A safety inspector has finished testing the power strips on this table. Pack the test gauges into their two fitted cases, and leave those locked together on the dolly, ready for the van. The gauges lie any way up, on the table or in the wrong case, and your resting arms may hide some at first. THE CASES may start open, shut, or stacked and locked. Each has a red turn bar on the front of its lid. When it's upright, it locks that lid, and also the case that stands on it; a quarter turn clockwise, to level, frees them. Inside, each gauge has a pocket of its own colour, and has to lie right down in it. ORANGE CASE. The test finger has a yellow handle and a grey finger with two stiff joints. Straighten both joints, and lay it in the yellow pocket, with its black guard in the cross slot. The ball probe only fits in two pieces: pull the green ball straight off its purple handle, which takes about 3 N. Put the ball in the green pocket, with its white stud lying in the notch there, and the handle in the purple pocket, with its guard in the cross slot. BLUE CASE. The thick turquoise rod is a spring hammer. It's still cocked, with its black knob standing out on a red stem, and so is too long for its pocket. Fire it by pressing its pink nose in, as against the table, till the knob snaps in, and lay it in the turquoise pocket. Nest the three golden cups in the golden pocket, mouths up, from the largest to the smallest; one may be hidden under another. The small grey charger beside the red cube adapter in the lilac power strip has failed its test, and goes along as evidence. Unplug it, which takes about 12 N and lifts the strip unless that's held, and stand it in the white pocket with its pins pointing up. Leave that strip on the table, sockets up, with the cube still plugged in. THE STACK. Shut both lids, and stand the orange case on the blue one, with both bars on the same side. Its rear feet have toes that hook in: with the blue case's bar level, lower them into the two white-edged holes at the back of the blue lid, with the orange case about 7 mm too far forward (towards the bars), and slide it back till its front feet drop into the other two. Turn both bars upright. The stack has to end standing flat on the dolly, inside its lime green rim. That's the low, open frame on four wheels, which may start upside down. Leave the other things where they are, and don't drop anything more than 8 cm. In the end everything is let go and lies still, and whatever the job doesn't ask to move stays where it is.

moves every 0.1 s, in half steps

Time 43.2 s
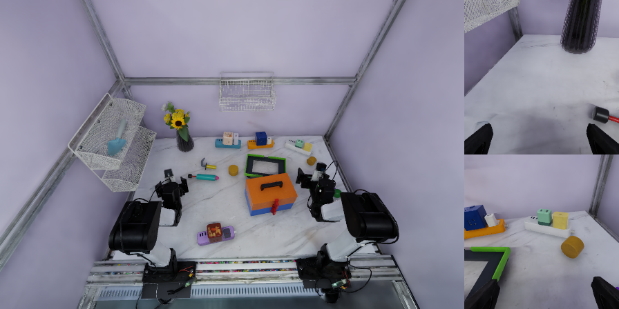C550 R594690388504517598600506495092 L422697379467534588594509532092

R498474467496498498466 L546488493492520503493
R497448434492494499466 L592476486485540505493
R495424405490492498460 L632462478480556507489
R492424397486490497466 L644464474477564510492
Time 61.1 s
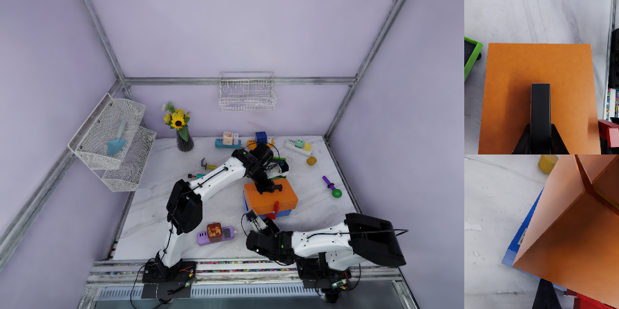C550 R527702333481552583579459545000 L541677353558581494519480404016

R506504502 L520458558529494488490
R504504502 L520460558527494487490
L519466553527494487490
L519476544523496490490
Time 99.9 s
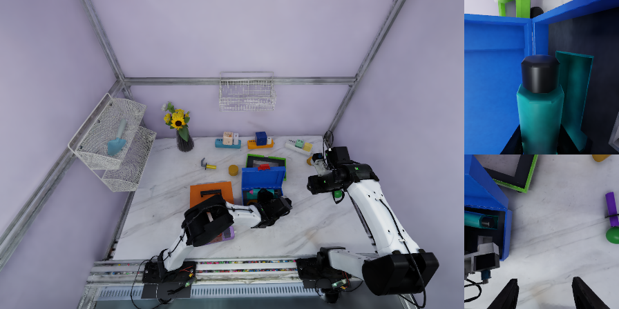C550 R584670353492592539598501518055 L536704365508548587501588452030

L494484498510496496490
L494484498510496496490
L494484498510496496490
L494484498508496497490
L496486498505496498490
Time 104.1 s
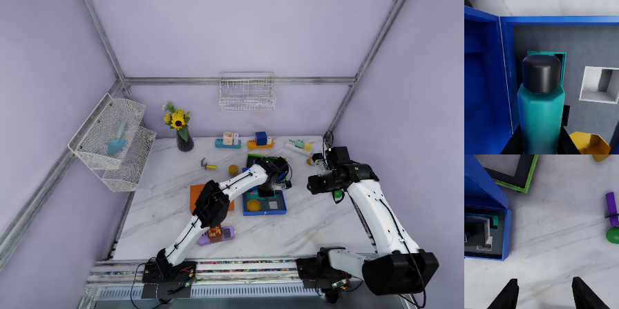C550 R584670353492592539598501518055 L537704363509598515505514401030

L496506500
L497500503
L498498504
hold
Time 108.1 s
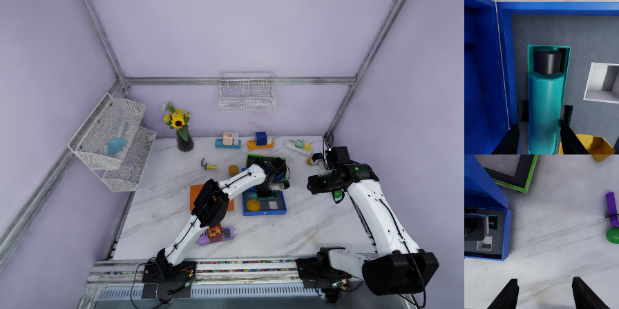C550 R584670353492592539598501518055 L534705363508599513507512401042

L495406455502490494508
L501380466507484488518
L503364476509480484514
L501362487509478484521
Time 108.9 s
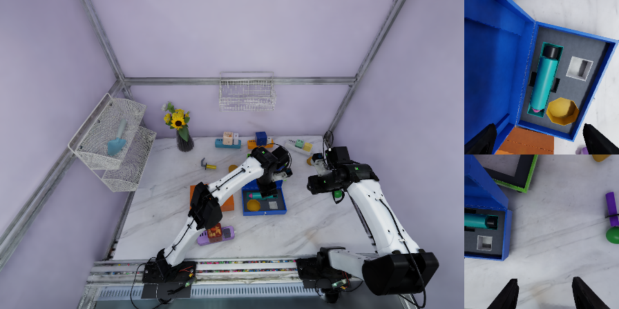C550 R584670353492592539598501518055 L533683361514598517528513405085

L441412517507472483500
L429426525508472481500
L427442531510472480500
L429454536511474479500
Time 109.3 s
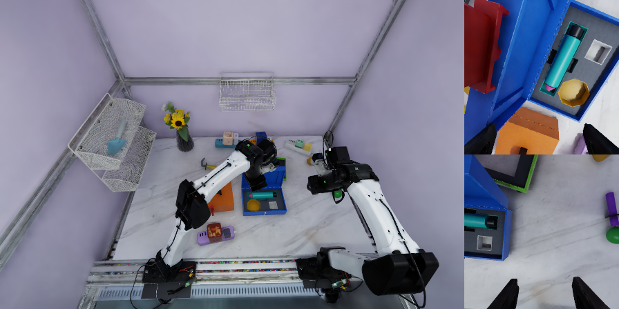C550 R584670353492592539598501518055 L520678365514597519543512410085

L435456543514476477500
L437456548516476476500
L438454551516476476500
L441458549516476476500
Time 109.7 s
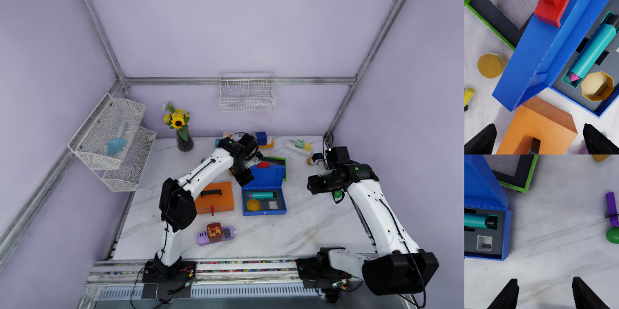C550 R584670353492592539598501518055 L507678372516596523556511418085

L446460547516478476500
L453470548515478478500
L461474549515480478500
L471482555515478478500
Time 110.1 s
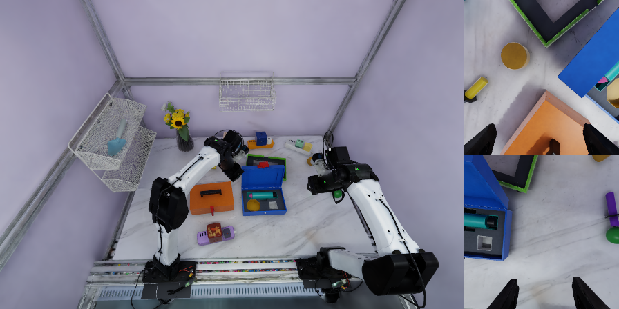C550 R584670353492592539598501518055 L496680379518594528567508427085

L477490556515478478500
L488496560518478477500
L495506565517478479500
L506514571517478479500
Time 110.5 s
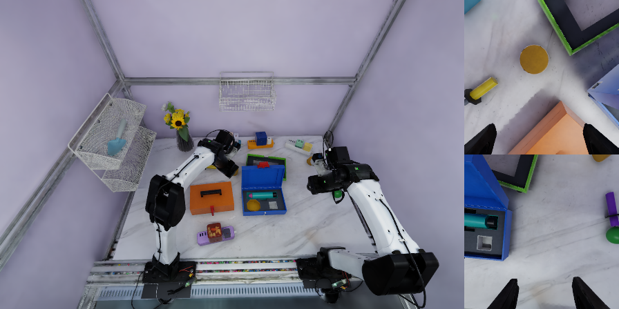C550 R584670353492592539598501518055 L492684387521592534577506436085

L510524577515476478500
L512542576512476481500
L511548567509478484500
L513528553510484487500
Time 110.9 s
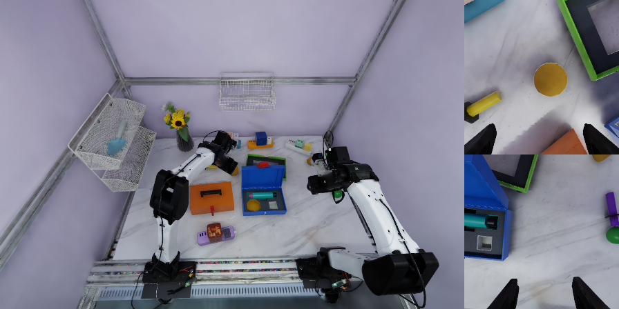C550 R584670353492592539598501518055 L491693397522590538584502446085

L519518538512488487500
L524512527511490489500
L524514521510492491500
L526514511507494492500
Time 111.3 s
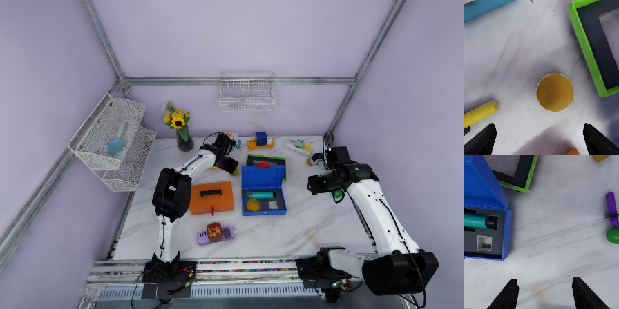C550 R584670353492592539598501518055 L492696400523588541587500451085

L527510502506498496500
L527504498506500496500
L529500497508502497500
L531502493507502499500
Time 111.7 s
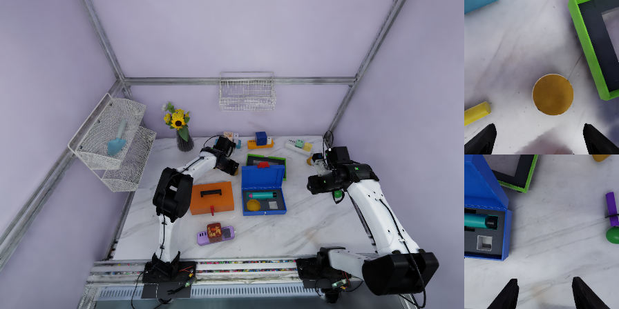C550 R584670353492592539598501518055 L493700399524588541588499452085

L528500494507502499500
L527494498507500499500
L521490502507500499500
L516488504509500499500
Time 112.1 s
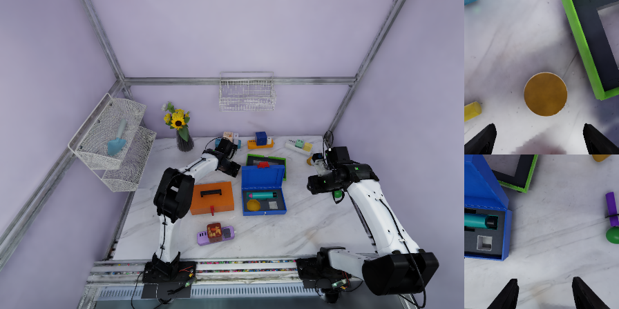C550 R584670353492592539598501518055 L495701398524588541588498452085

L514488503509502499500
L514488503506502500500
L516484504506502500500
L516482504507502499500
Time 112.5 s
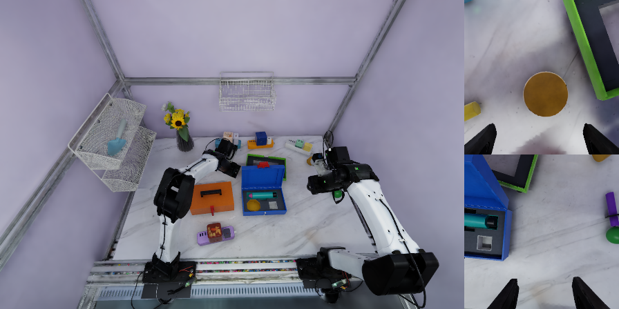C550 R584670353492592539598501518055 L495702398524588542588499452085

L515482506507502499500
L510484506507500499500
L506484507
L501486507
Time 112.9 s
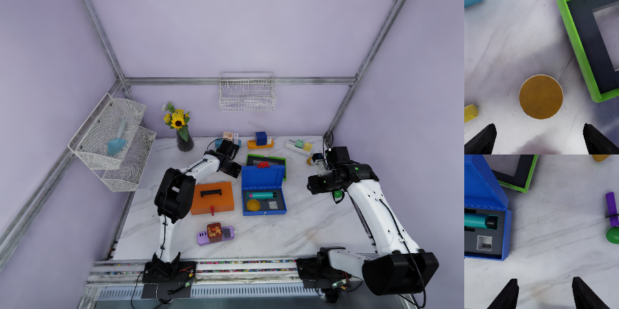C550 R584670353492592539598501518055 L497701398524587543588500452085

L500488504
L501488503
L501488503
L501490503
L501490503
L501490503
L502490501
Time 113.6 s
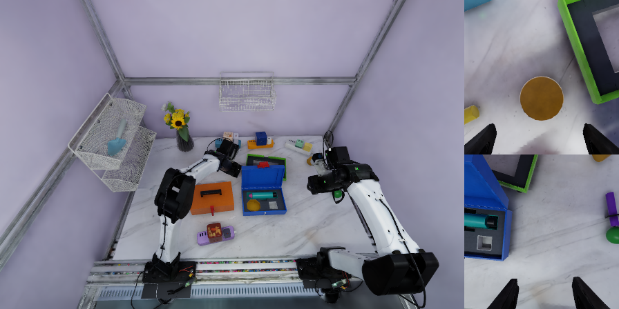C550 R584670353492592539598501518055 L497701398524587544588500452085

L500492500
L500492500
L500494500
hold
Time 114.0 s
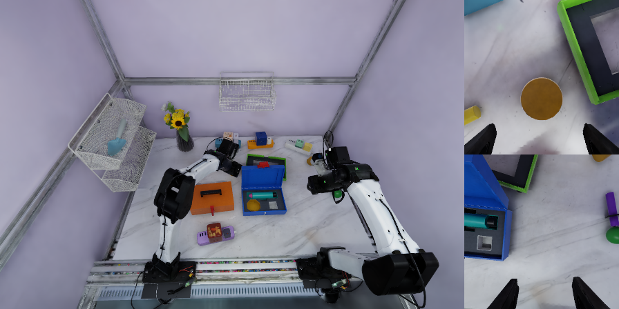C550 R584670353492592539598501518055 L497700399524586544588500452085

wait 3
L505522509
L511536515
L513550521
L514558519
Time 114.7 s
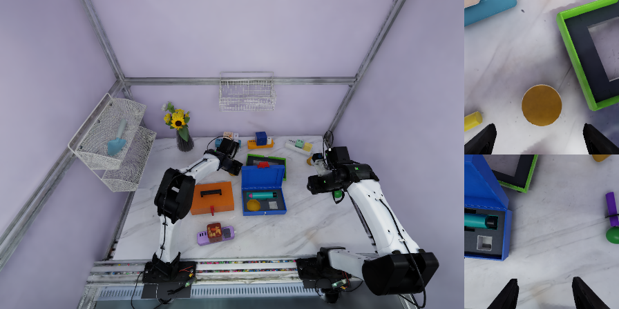C550 R584670353492592539598501518055 L498699401526584547588500452085

L511572515495500502500
L509572510492500503500
L509564510494502504500
L509558510494502504500
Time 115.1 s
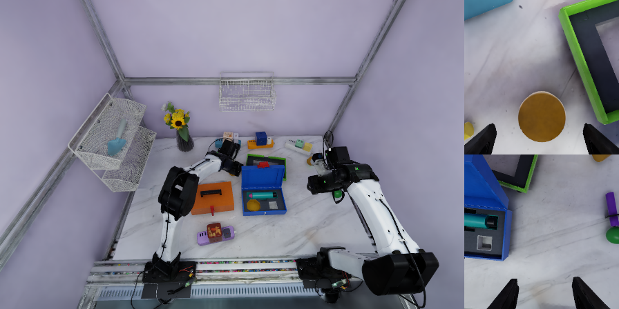C550 R584670353492592539598501518055 L499704403526585546588500452085

L509556510495502502500
L508558507495502502500
L507562505494502504500
L506560502492502503500
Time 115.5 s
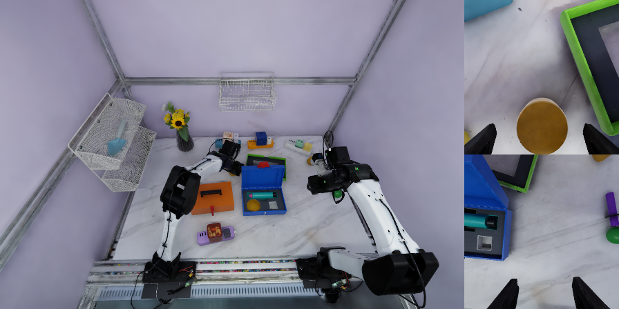C550 R584670353492592539598501518055 L500706404526584547588500452085

L504554502492502503500
L503548499492502503500
L503544497494502504500
L503544497492502503500
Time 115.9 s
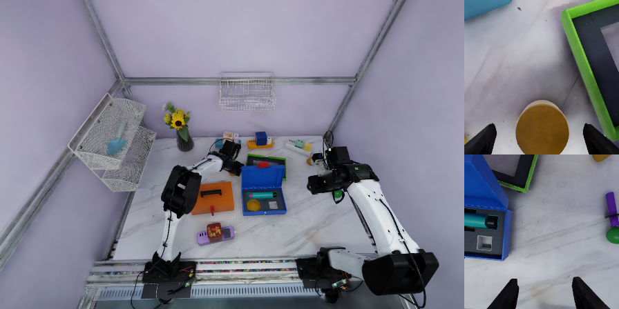C550 R584670353492592539598501518055 L500707405526584547588500452085

L502546496492502503500
L500542494492502503500
L500528494
L502510496
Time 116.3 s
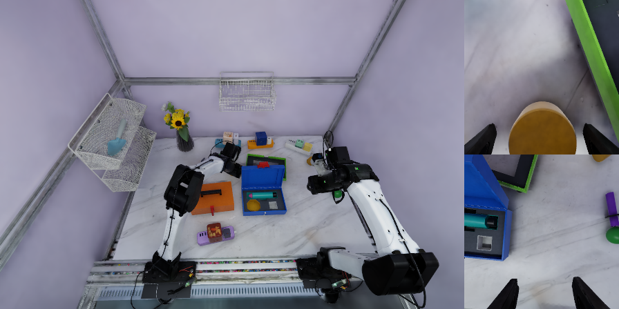C550 R584670353492592539598501518055 L500712405525586544588500452085

hold
hold
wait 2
L499502497500500500460
L499502497500500500460
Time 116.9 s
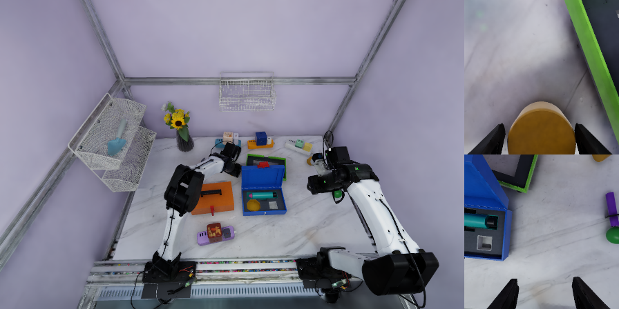C550 R584670353492592539598501518055 L500712405525586545588500452062

L499502497500500500473
L499502497499500502486
L499502497500500500486
L499502497500500500486
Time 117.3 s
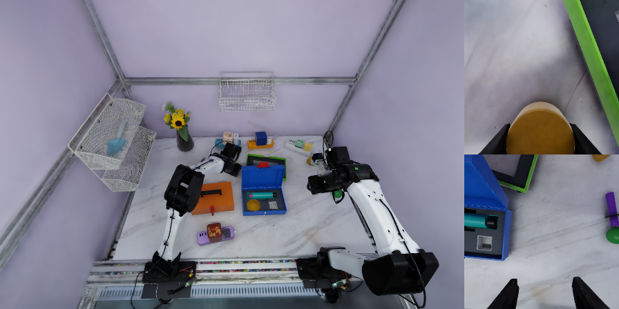C550 R584670353492592539598501518055 L501712405525586545588500452056

hold
hold
L497502497
L497502497
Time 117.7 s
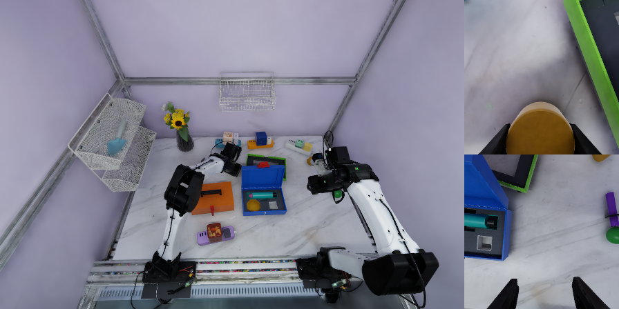C550 R584670353492592539598501518055 L501712405525586545588500452056

L497502497
L497502497
L497502497
L497504497
L497502497
R459492500522488509506 L497476497
R419484504543478517506 L497452497
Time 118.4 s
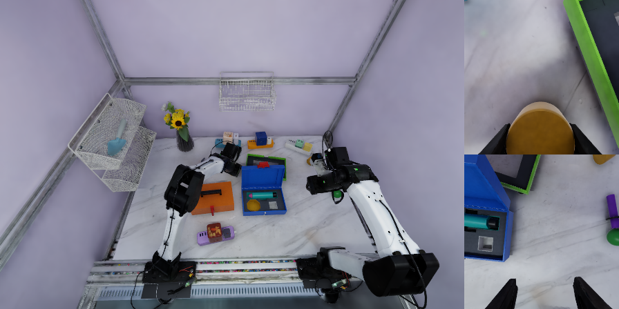C550 R581670353490590542598501521059 L501712405525586545588500452056

R384476503562470527509 L497428497
R374462512573470534506 L498402499
R373456526577472538508 L491394518
R370452533577472540505 L482392534509500495490
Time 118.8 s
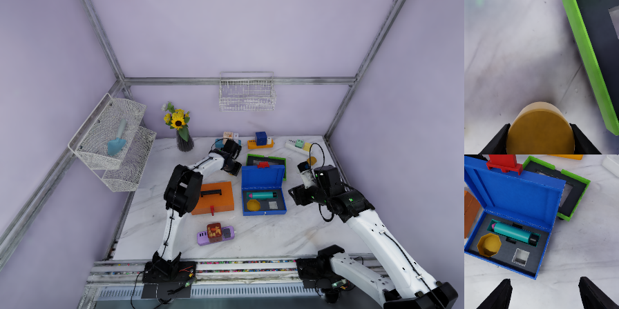C550 R562669350468571563591504542069 L500707403523589540588500452056

R371446536580474541508 L486374524508502490490
R374434535582476542506 L487360510503502488490
R376424534585478545505 L494340493500502485490
R378412535588478549500 L504322480499504480490
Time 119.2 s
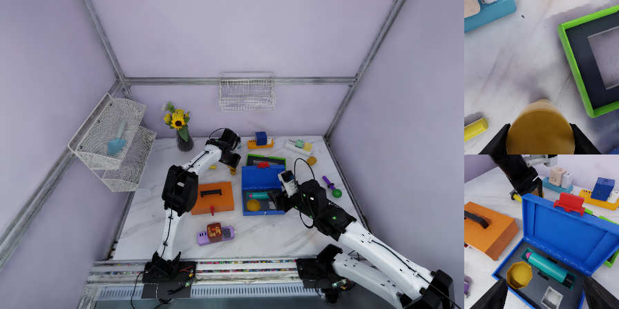C550 R540669351444542572580502561077 L499693405526588539587496451056

R379406531591478552500 L509320467496506477490
R380398525593476553500 L507330457493506475490
R420400517575484544500 L507354447485506472490
R456402508558492537500 L505376439479508468490
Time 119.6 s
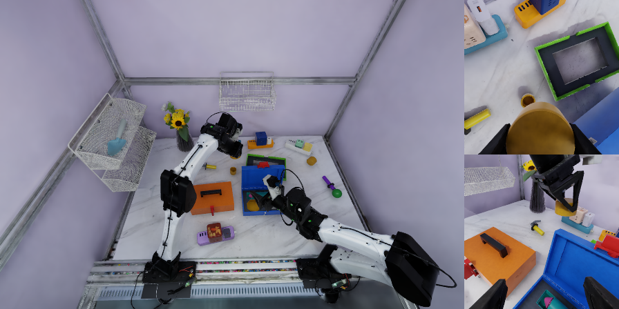C550 R523668355431515571571495570077 L503669401538585536583485447056

R487400501545498531500 L508406432470510462490
R501420498531502524500 L512428427466512456490
R505454498518502514500 L521456422458514448490
R505474498512502507500 L527462418457516441490
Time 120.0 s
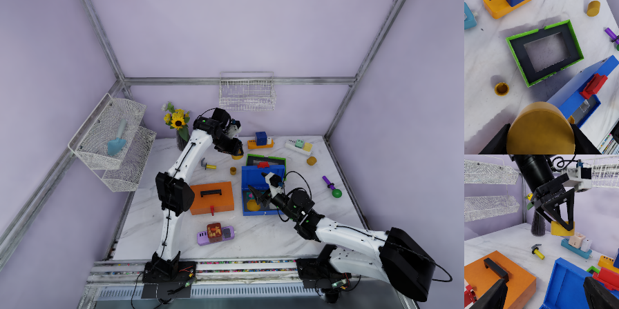C550 R522659355430498571571493570077 L504663391555582518575461447056

R505482498509502506500 L531456413456518433490
R505490498507502505500 L537440416461520426490
R505496498 L541430422466520419490
R503498499 L544426425467520417490
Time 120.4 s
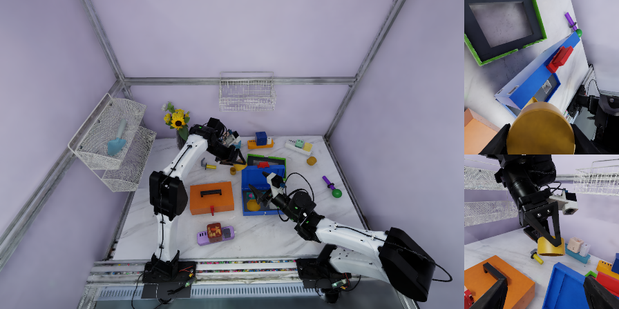C550 R522657355430494572572492569077 L508665377576564493556428459056

L541428426467520415490
L540426428467520415490
L528426453481514434490
L516422481495510453490
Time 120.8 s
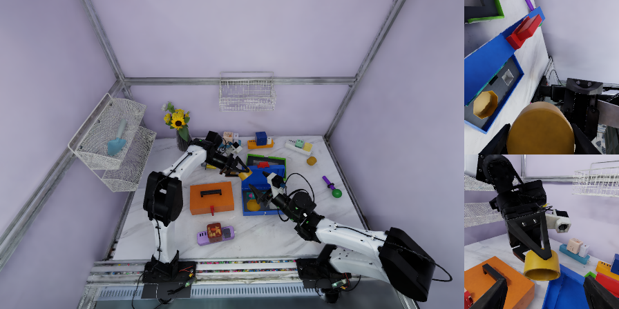C550 R522657355431493572572492569077 L513665367591536478530408474056

L510422497508506469490
L504432500509504478490
L501440498509502482490
L501444498509502484490
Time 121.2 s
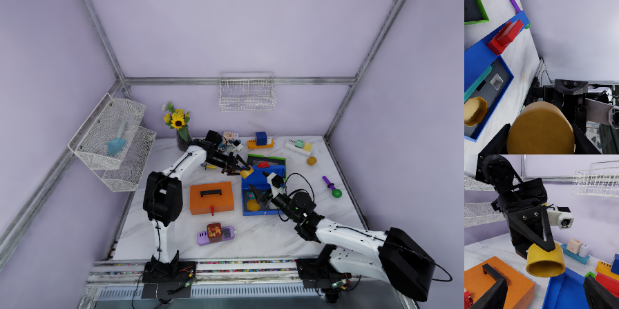C550 R522657355431493572572492569077 L514660367593529477523406473056

L498452499509502489490
L497468501506502491490
L498486504
L497500503
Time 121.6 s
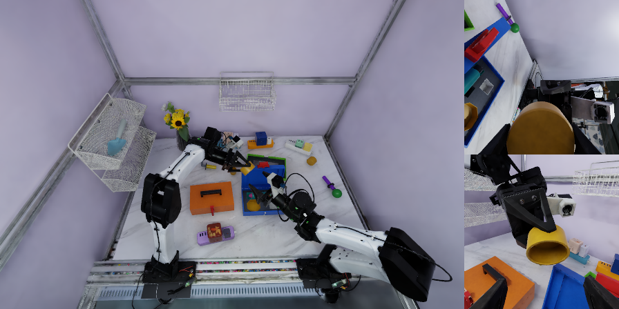C550 R522657355431493572572492569077 L514655367594525477517406470056

L497506501
L497506501
L499506502
L499506502
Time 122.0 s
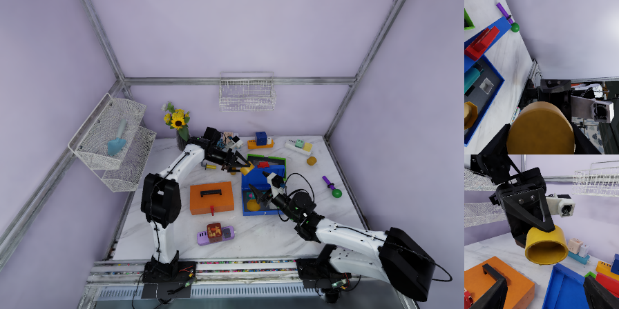C550 R522657355431493572572492569077 L514655366594525477518406470056

L501506503
L501506503
L501506503
L501506503
L501506503
R487496516500498496500 L501504503
R478494528 L501504503
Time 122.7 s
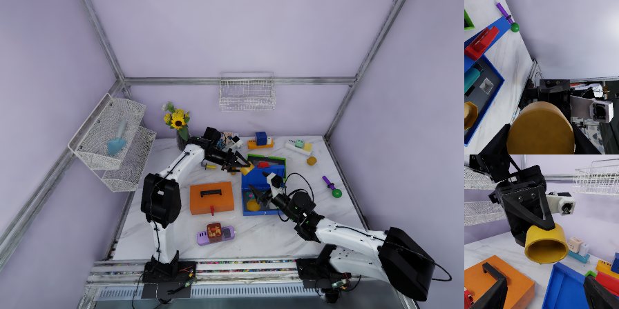C550 R522658356431495572572492569077 L514655366594525477517406470056

R472488538502498494500 L501504503
R475482531 L501506503
R481478527504498500500 L501506503
R482478523506498502500 L501504503
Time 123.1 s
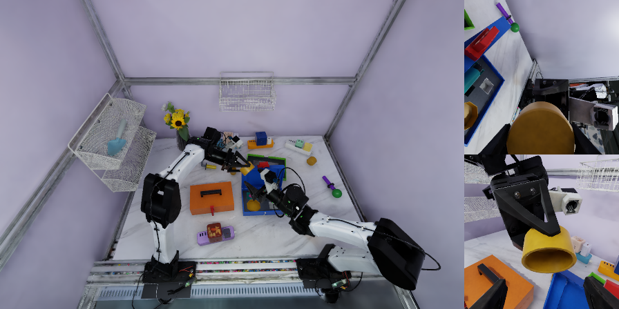C550 R518658359430498572572490569077 L514655366594525477517406470056

R482478523506498502500 L501504503
R485480522506498502500 L501504503
R485476520507498503500 L501506503
R485472520507498505500 L501506503
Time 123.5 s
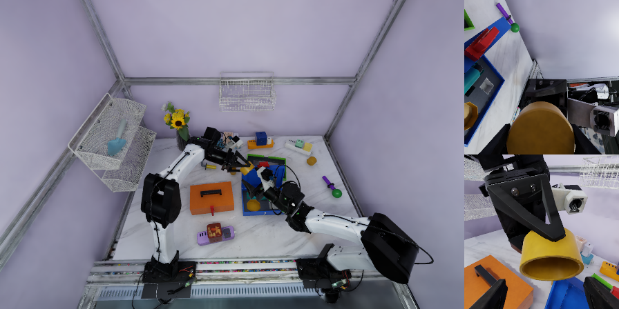C550 R515659362430500572571490569077 L514655367594525477518406470056

R485472520507498505500 L500504500
R490470515509498506500 L500502500
R495472511509498506500
R499472508509498506500
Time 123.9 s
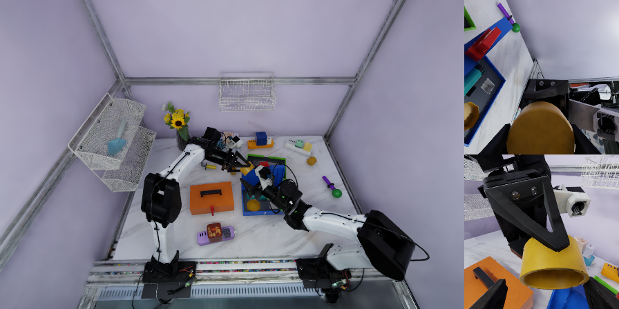C550 R514659363430500571571490570077 L514655367594525477518406470056

R499472508509498506500
R497474507507498505500
R497474507507498505500
R498476506507500505500
